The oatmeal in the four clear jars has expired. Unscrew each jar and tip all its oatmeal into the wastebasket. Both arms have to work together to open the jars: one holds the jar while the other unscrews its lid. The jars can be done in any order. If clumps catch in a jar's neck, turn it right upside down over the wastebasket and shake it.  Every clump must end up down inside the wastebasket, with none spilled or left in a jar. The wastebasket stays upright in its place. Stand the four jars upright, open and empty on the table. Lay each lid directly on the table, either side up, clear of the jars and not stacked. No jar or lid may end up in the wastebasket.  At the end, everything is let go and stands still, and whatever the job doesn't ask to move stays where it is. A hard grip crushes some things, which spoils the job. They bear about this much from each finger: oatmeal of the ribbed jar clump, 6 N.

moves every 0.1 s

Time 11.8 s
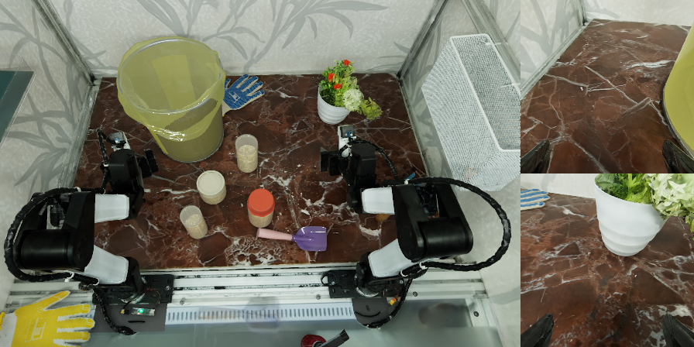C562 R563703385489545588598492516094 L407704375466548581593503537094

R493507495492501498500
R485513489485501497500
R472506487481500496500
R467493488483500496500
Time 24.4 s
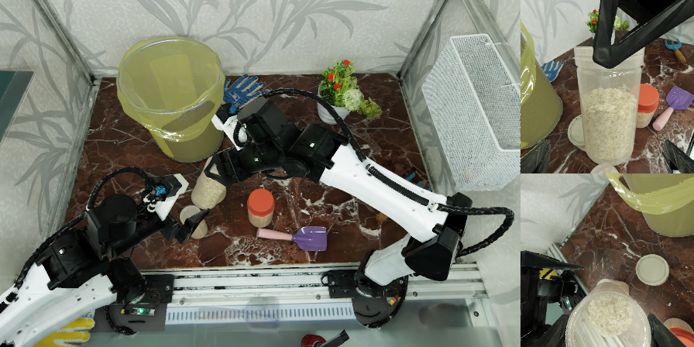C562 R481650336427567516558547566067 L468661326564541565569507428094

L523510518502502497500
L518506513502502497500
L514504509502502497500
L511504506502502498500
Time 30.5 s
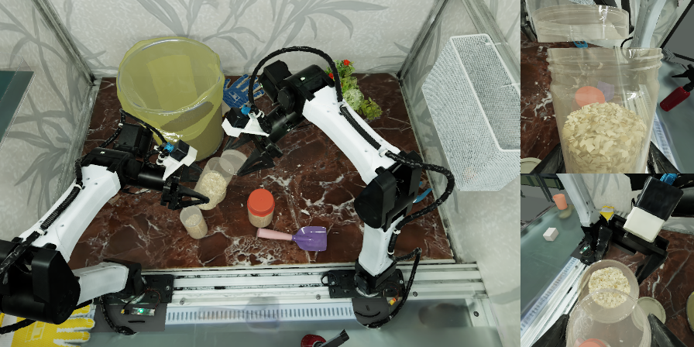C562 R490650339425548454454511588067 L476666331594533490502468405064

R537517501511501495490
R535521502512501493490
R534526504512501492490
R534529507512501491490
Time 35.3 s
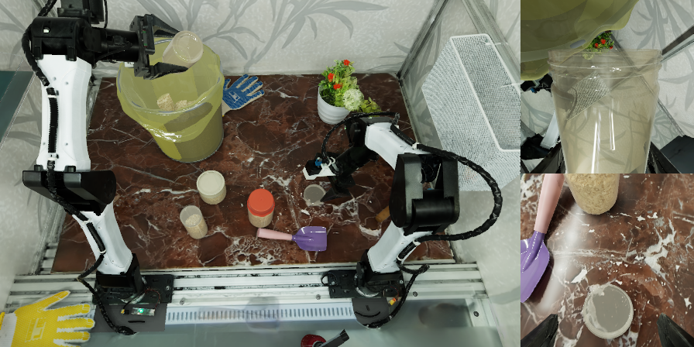C562 R544704351445581481471502596086 L465618388585541534491447585064

R505492500502499496500 L492506507499495503490
R505492500502499496500 L492505507500495504490
R505493500502499496500 L492502505501496503490
R504496499501500497500 L494502504501497503490
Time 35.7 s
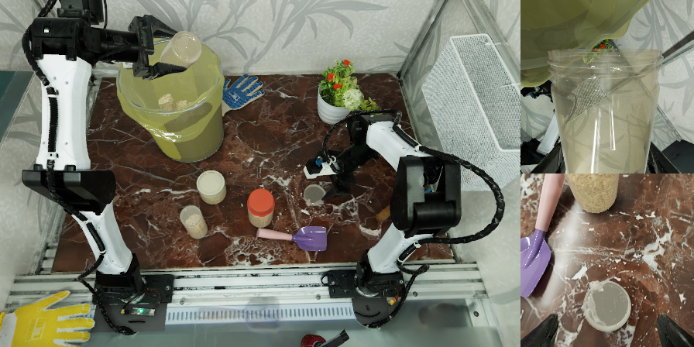C562 R545702351447583483470501595086 L463619389583543536490448585064

R503499498 L496501502
hold
hold
hold
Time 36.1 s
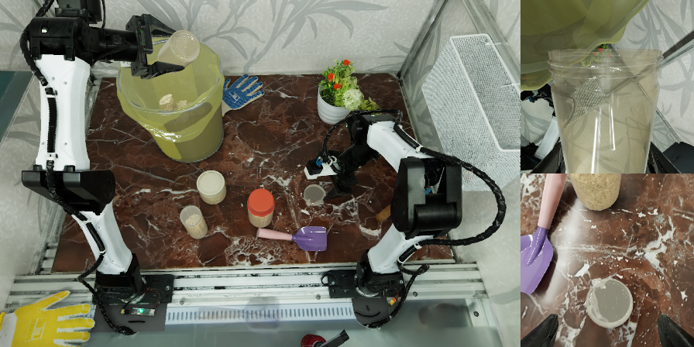C562 R546702351448584482470501595086 L462619390582544538489447584064

hold
hold
hold
hold
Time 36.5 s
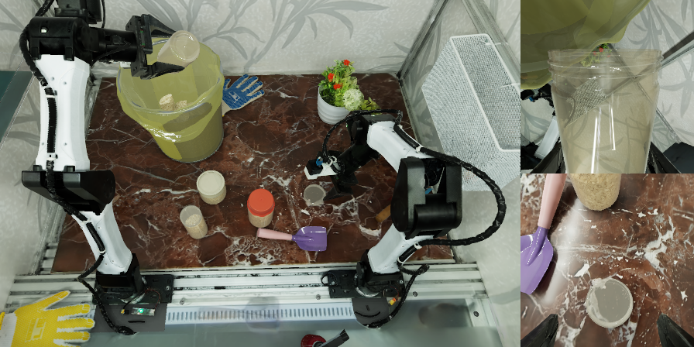C562 R546702351448584482470501595086 L462619389582544538489448584064

hold
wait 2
R494496500499503497500 L501501501519510508490
R489491499498506493500 L501501501538521517490
R483482498498512489500 L501501501554529524490
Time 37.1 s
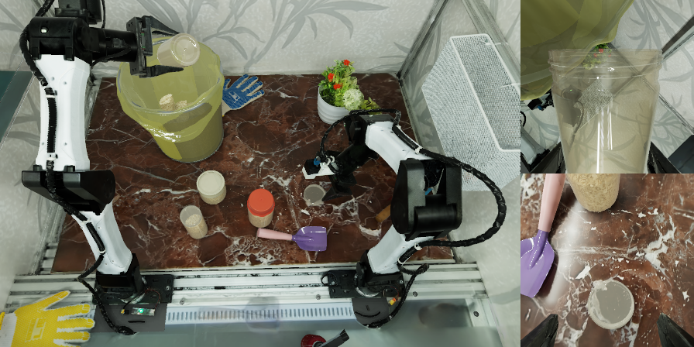C562 R544701350450585482473504596086 L462619389581544538503433574064

R477475498498515487500 L501500501563534528490
R475471497498520486500 L501501501567536530490
R475471496497523486500 L501501501569537531490
R476474493496526486500 L493499497556528523490
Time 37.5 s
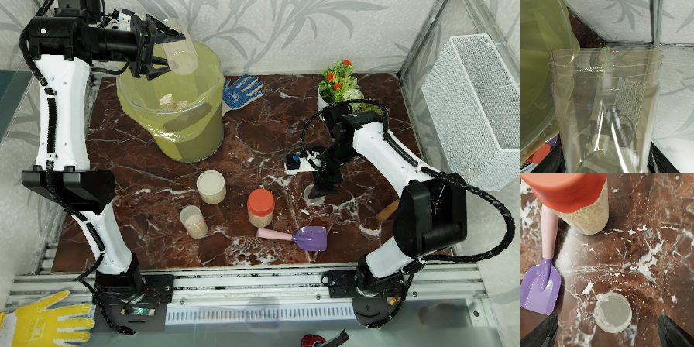C562 R535691348459591489486505599086 L462620389581545537542411517064

R477474493496527486500 L485496493542520513490
R476474493497528486500 L474495484532513507490
R476473492498529486500 L469488476532510503490
R476474491499529486506 L470487468532509502490
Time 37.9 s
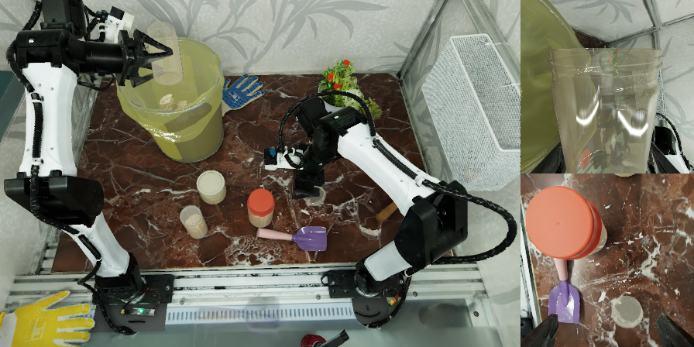C562 R525683344470595494507508599087 L452625386581544539551415491064

R477474491500530487506 L474489466532508502490
R486482495501524490500 L485489476526507501490
R485485495501524490500 L486496477526506501490
R482487494500525489500 L485502476527506502490
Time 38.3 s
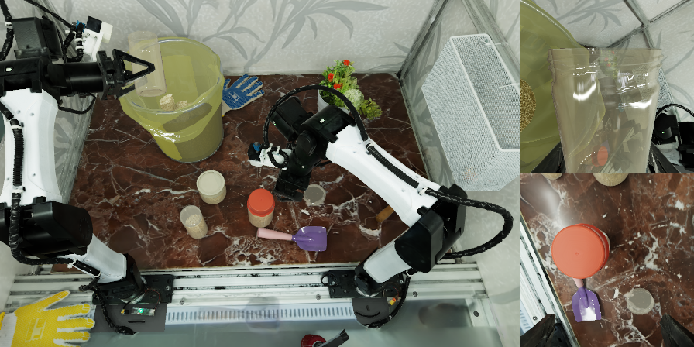C562 R519675339478598501528505596091 L444626377581537545553420472064

R483490497501520491500 L488503479522504501490
R477490497502520494500 L489501477524503502490
R475490497502522495500 L492502475526503503490
R476491500502519496500 L493504477522503502490
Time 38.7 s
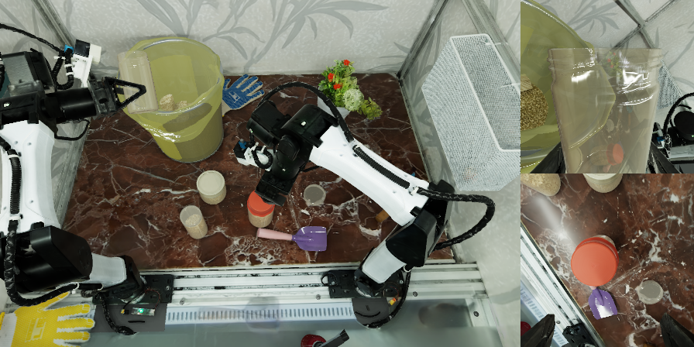C562 R512670335484599505543503590091 L439632370580532552555426461064

R475498500502516497500 L492507477524502503490
R480506502501514496500 L493511477526502504490
R484508503501511496500 L494512480522502504490
R487512505501508497500 L495512480523502505490
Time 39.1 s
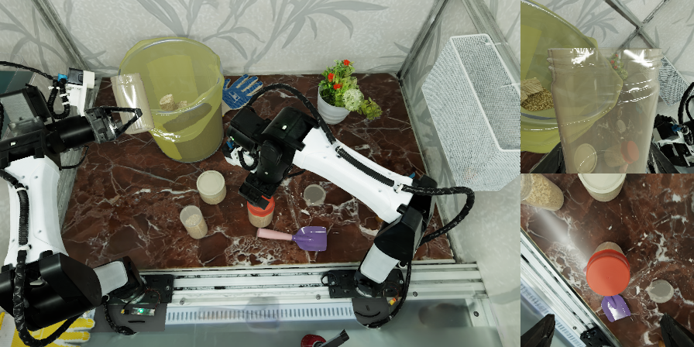C562 R506670333487599505552502585091 L436638363578525558558435451064

R492515507500505497500 L496514480526502507490
R494515508500504497500 L497518480523502506490
R495517507500502496500 L497520481523502507490
R495518507500502496500 L497521485524502508490
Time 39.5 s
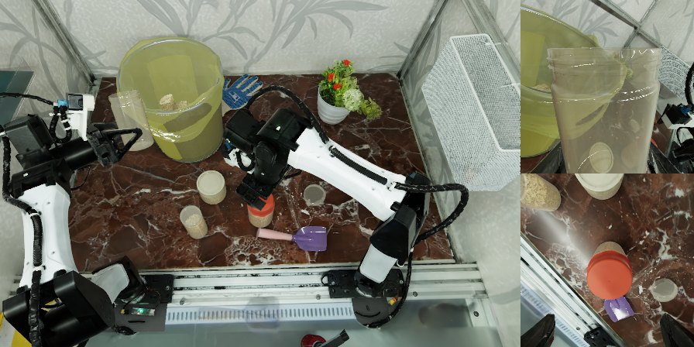C562 R506671333489599504555502584091 L435645358576520562561446443064

R496517506501501496500 L496526484523501508490
R496514507501501497500 L494530489521501509490
R495512507 L492529495522501511490
R494510507 L491532498521501512490
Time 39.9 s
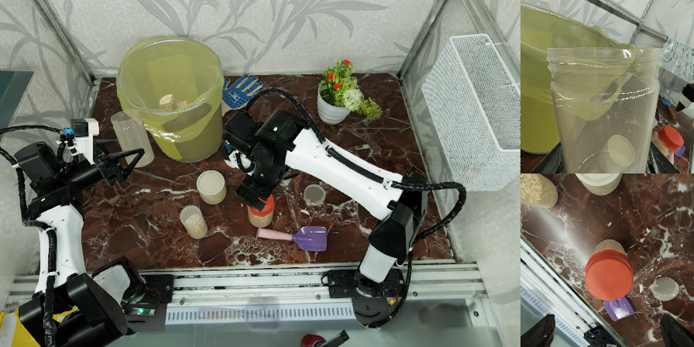C562 R506673333491600503555502583091 L432659354573515567566461437064

R494510507 L494524499517501510490
R494510507 L492524503516501510490
R495508506 L491526507517501511490
R497505504 L488534509516500512490
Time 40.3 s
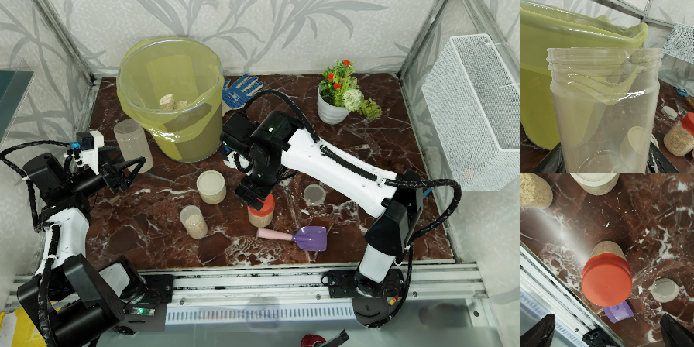C562 R506675334493600504556501583091 L428669356571514569570472434064

R498502502 L489537512516500513490
L490534515518500515490
L492525514517500514490
L494525515517500514490
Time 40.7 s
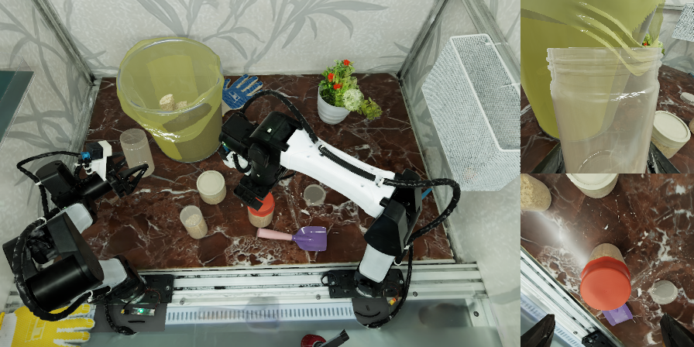C562 R505676335493600504556500583091 L425682360570514570572484432064

L497526516517501515490
L499522513514501512490
L502527508509501509490
L504528504507501507490
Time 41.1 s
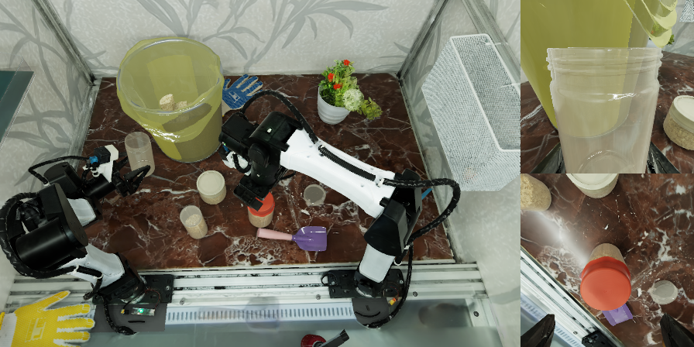C562 R505676334493600504556500583091 L423691364569514571572495431064

L505532502504501505490
L506532499502501503490
L505524498503500503490
L505519497503500503490
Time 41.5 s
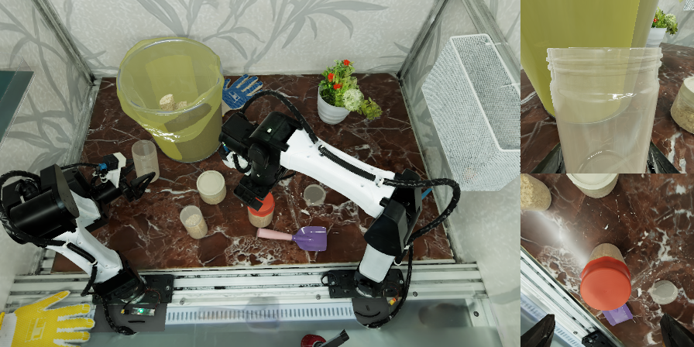C562 R505676334493600504556500583091 L423701365569516571572494431064

L505515496502500502490
L505511497
L505510497
L506510496501501501490
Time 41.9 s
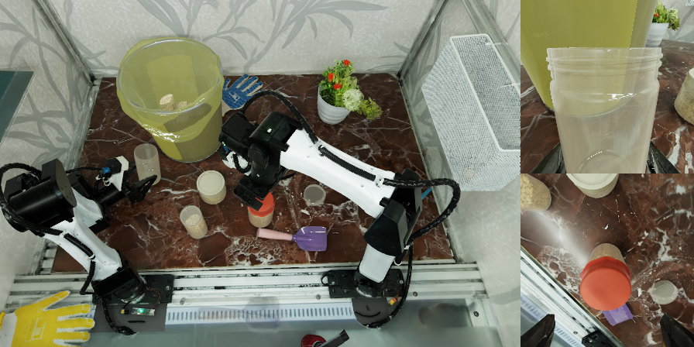C562 R505676334493600504556500583091 L423705365569516571572495431064

L506510495
L506510495500501500490
L507510495
L506508495
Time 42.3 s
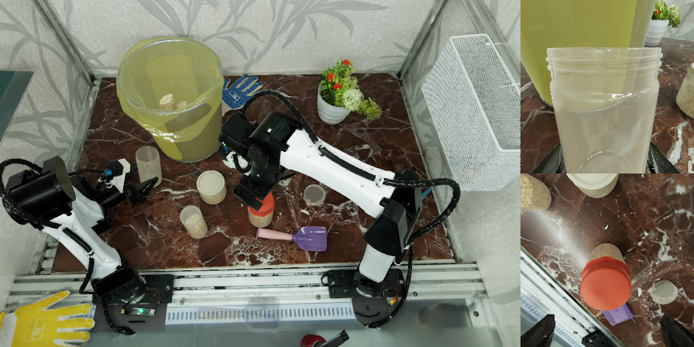C562 R505676334493600504556500583091 L423708365569516571572496431064

L506504495
L506504495
L506504495
L506504495
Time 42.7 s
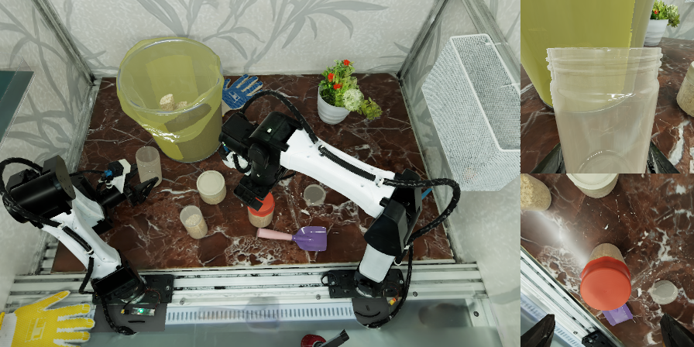C562 R505676334493600504556500583091 L423708365569515571572497431064

L506504495
L506504496
L504504497
L503504498497500499490
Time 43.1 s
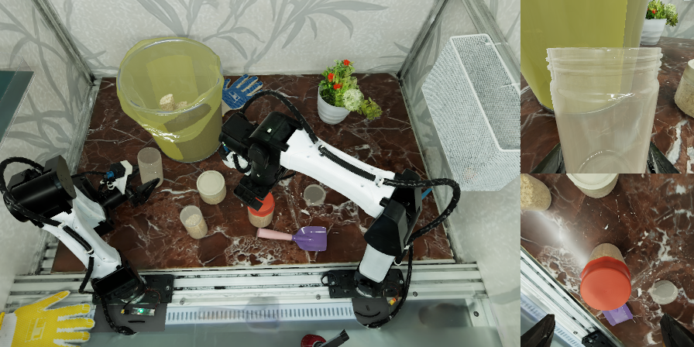C562 R505676334493600504556500583091 L424708364569515571572498430064

L501504498497500499490
L501504498497500499490
L501504498496500498490
L501504498496500498490
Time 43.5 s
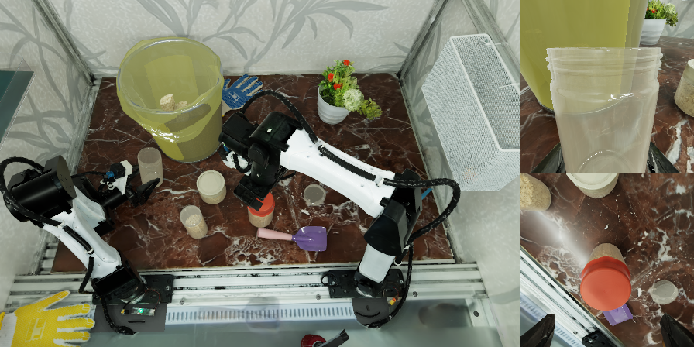C562 R505676334493600504556500583091 L424708364569515571572499430064

L501503498497499499490
L501503499497499499490
L501503499497499499490
L501503499497500499490
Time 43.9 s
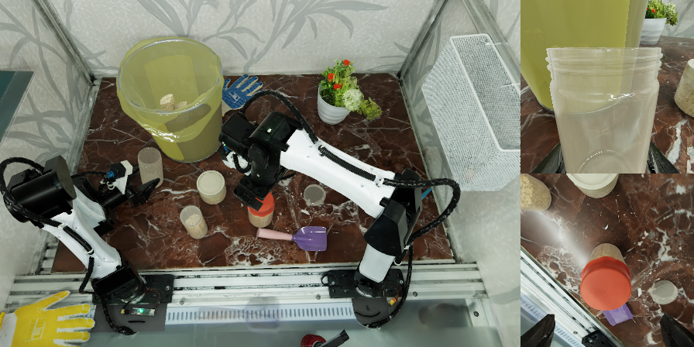C562 R505676334493600504556500583091 L424708364569515571572499430064

L501503498
L501503498
L501503499
L500503499
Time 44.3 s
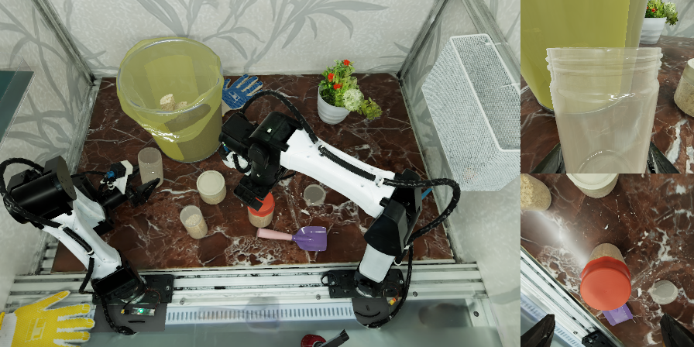C562 R505676334493600504556500583091 L424708364569516570571499430064

L500503499
L501503499
R497512501499500499500 L500503499498499498528
R494524502498500498500 L500503499498499498528
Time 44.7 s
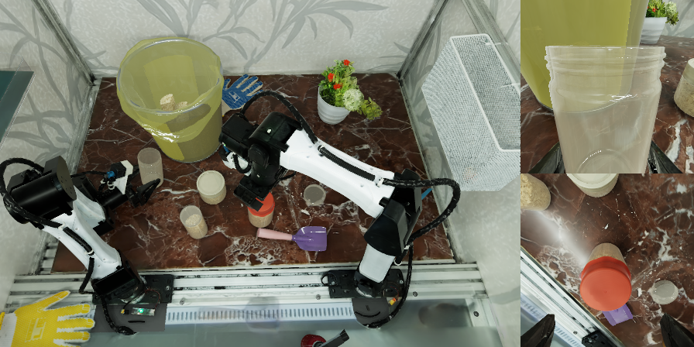C562 R505677334494600504556500583091 L425710363569517570572494431078

R494532501497500496500 L500502499499500499524
R494535501497500495500 L497491506506501503500
R495533502497500495500 L495486505506501502500
R497531502497500495500 L496485502503501500500
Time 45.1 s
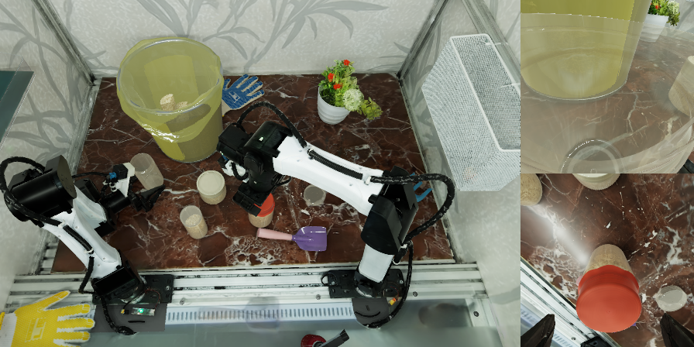C562 R505685334497600502555500583091 L426712362569519569572486432090

R498525502497501496500 L497480498501502499500
R499521501497501496500 L497477495499502498500
R499517501498501497495 L494470494
R500514501498501497495 L492465493503502499500
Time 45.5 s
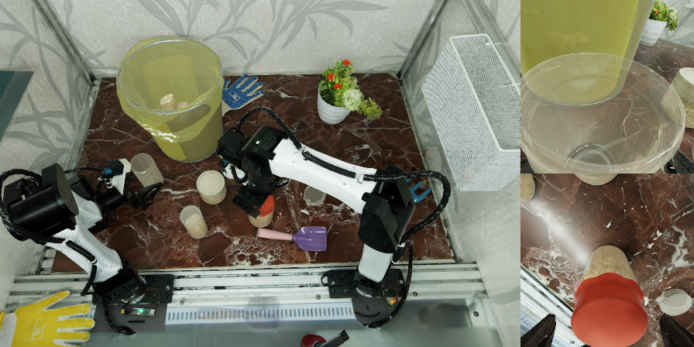C562 R505688334498600501555500583089 L425706361569521569572483433090

R500512501498501497490 L492458494506502500500
R499510501498501498493 L493453496508502501500
R499510501498501497500 L494456497509502502500
R499510501498501497493 L498455497508501502500
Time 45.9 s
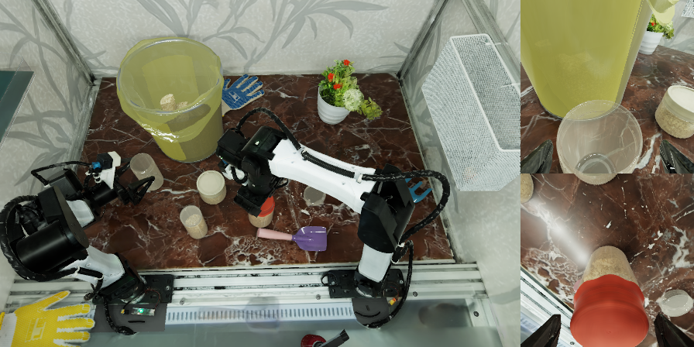C562 R505689334499600501555500583080 L423694360569519570573487433090

R500509501498501497493 L503453495506501502500
R500505501 L504456495506501502500
R500500501500500500460 L515464491504503502500
R500498501500500501460 L525476486500505502500
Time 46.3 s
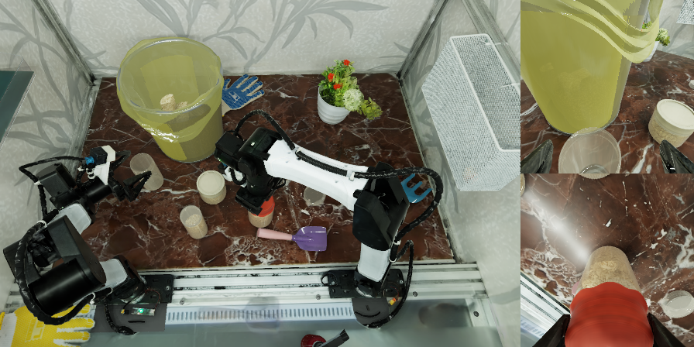C562 R505692334501600499556500583065 L425683358569518570572491431090

R500498501500500501460 L532483483499506502500
R501493500500500501460 L534488479498507503500
R501488499500500501460 L533494476496506503500
R502484498 L533499474495506504500
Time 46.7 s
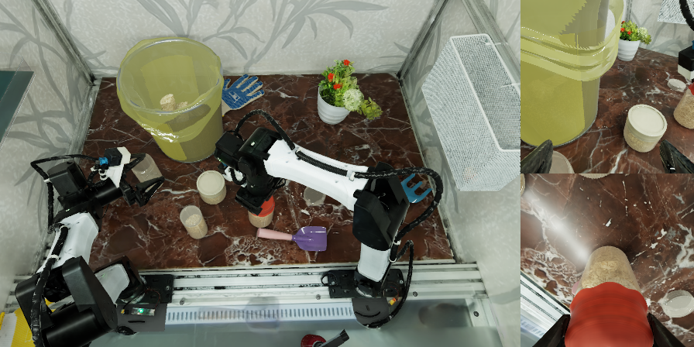C562 R505691334501600499556500583065 L437678351574522563566491426090

R499475496500500504490 L532498471496506504500
R497468494500500507490 L530496470496507505500
R495463492500500510490 L527494470497506505500
R491457488499502514490 L524491468498506505500
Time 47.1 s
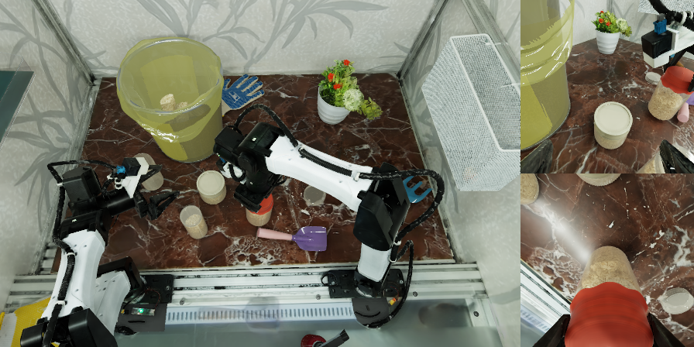C562 R503686333498600498556502583065 L449678341579529555560489421090

R487451484498504518490 L522485468500506506500
R484449482498505520490 L520482469501506506500
R480449475496506522490 L519473466504507508500
R477449468495507524490 L518469463506506509500
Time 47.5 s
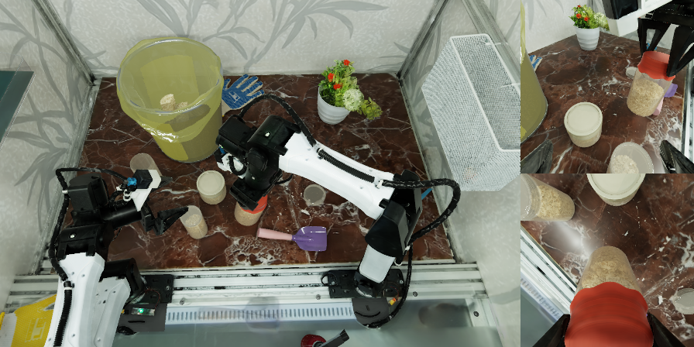C562 R499675329482598497559513580065 L457672330581534548553492416090

R477452466494507523490 L518472462507508508500
R480455470494506521490 L517479465507509506500
R481460477495506519490 L514487473504508505500
R484467485497504516490 L508489484504505503500
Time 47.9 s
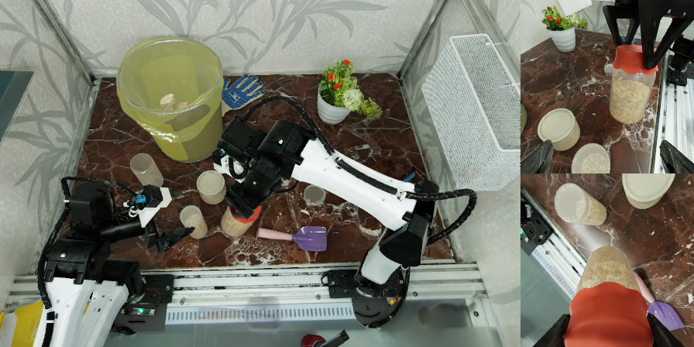C562 R495667320470595492562526574065 L463668318584539537541497409090

R485469487498504515490 L506487488505504502500
R487468487499503515490 L505486491507503501500
R487467487499503515490 L506486490507504500500
R488467488500502515490 L506484492508504499500
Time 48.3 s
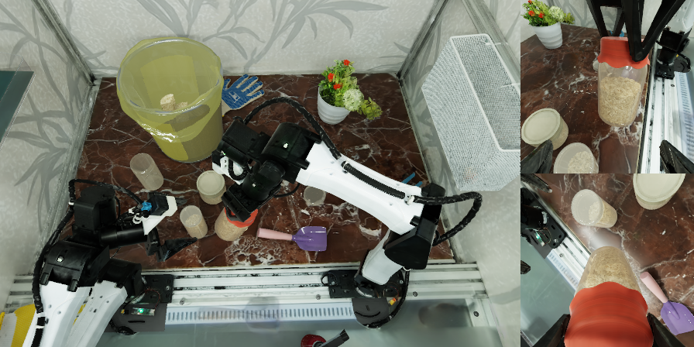C562 R494664317464593491563531571065 L465669313585542532536497407090

R490472492500501513490 L504484495508502499500
R491476495501500511490 L504484496508502499500
R492478497501499510490 L504484496508502499500
R492478497502499510490 L503483499508501498500
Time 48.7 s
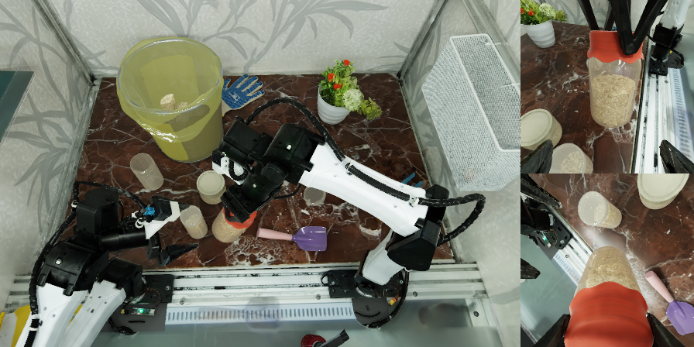C562 R493662316462592490564534569065 L467670310585543528533497406090

R492479497502499510490 L503483499508501498500
R492479497502499510490 L503483499508502497500
R493481498502499509490 L503482499508502497500
R495485499502499507490 L502482501509501497500
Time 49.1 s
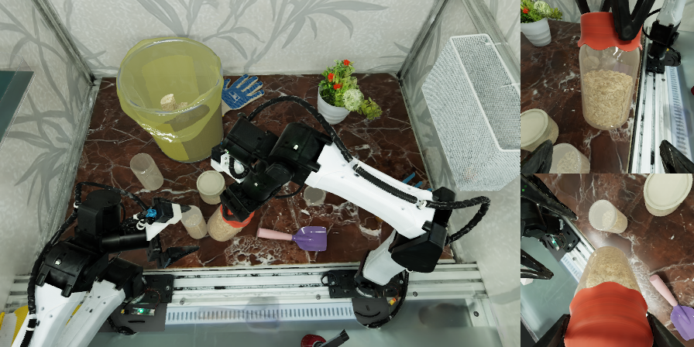C562 R492658316456589491561537570065 L467670309585545527531497405090

R497493500501499503490 L502482502509500497500
L502482503509500496500
R499503500 L501482504509500496500
R499504500 L501481504509500496500
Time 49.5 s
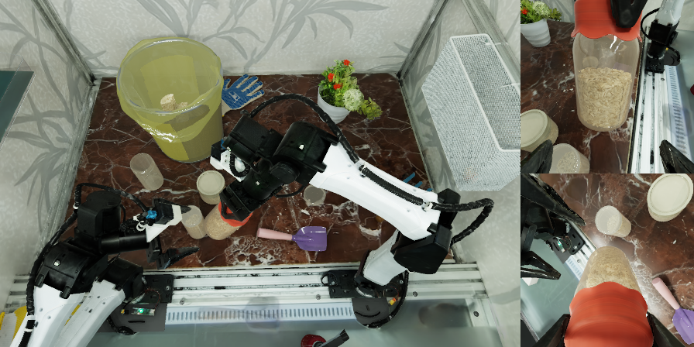C562 R491656315454588491560538570065 L467669309585544527531498405090

R499504500 L502483503508500496500
R500504501 L502486503507500497500
R500504501 L501492503504500498500
R500504501 L501496502
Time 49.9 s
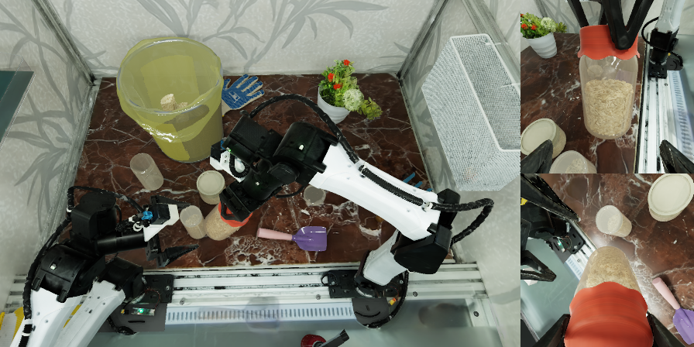C562 R491656315454588491560538570065 L467665309587540530531503405090

R500504501
R500504501
R500503501
R500502501 L500502500
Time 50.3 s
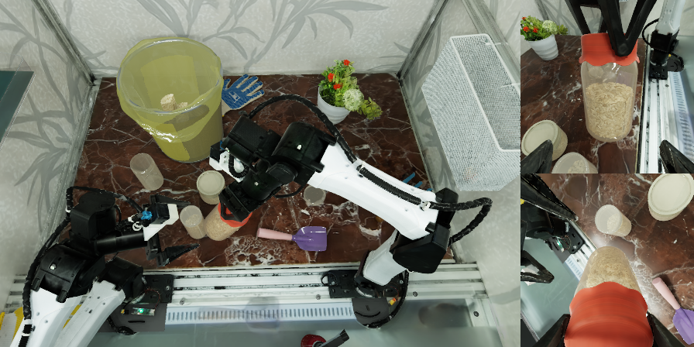C562 R491657315454589491560538570065 L468665310587539530531504405090

L500502500
hold
hold
L500502500
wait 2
L507501510504498499500
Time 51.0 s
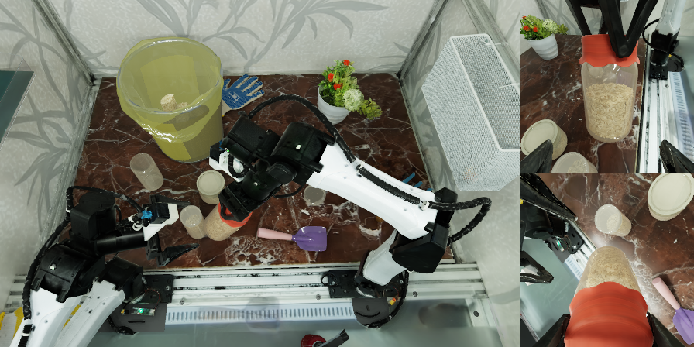C562 R491657315455589491560538570065 L468665310587539531532504405090

L515499520508496498500
L525506520507497497500
L529514520503496497500
L527516516501496497500
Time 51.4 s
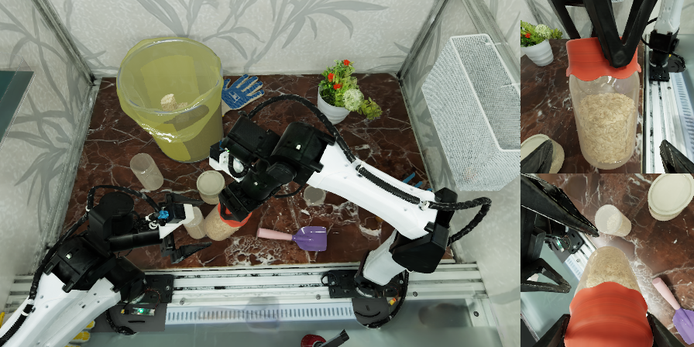C562 R491657315455589491560538570065 L476668312588539528527506404090

L523513514500495497500
L518508512500495497500
L514507509500496497500
L510507506500497498500
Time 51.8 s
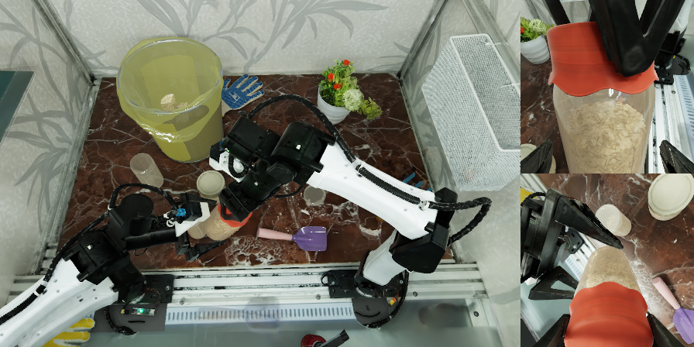C562 R491657315455589491560538570065 L481672314588539528529504404090

L508509504
L505506503500499499495
L502505503501499499495
L500503502
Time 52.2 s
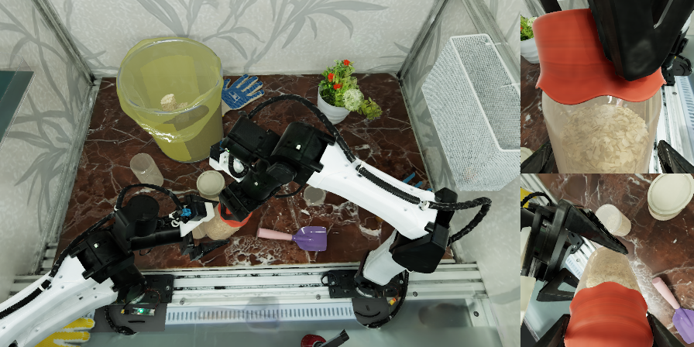C562 R491657315455589491560538570065 L483673314588539528529503404086

L500502501
L500503501
L499504502
L499503501500499500490
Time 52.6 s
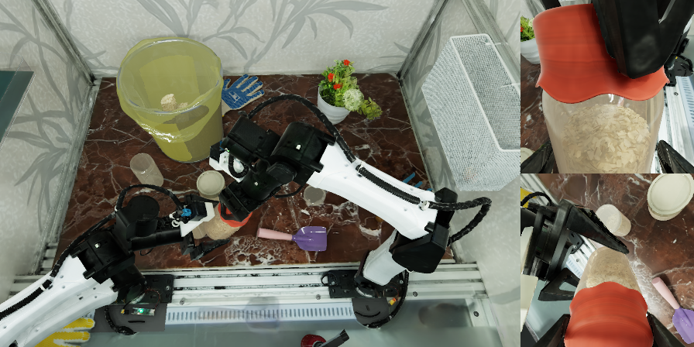C562 R491657315455589491560538570065 L483674314588538529529504405084

L499501500500500500490
L500499500501500499495
hold
hold
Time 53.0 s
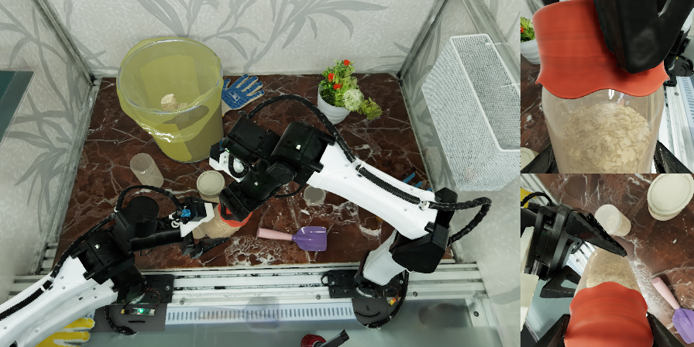C562 R491657315455589491560538570065 L483674314588538529530504405077

hold
L500500500500500500460
L500500500500500500460
L500500500500500500460
